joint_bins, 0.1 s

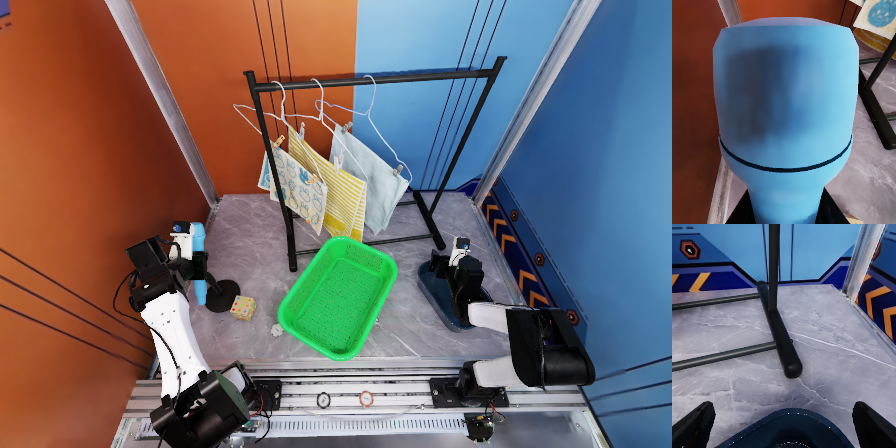R joints 1 83 21 42 9 3, 378 -323 109, 94 -14 -32, -15 -99 1, 93. L joints 36 63 59 -38 24 25, 296 429 240, 80 5 -60, 1 -100 -6, 36. Camera -129 54 877, 64 -1 -77, -1 -100 0

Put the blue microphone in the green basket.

128 128 128 128 128 128 255 128 128 128 128 128 128 77
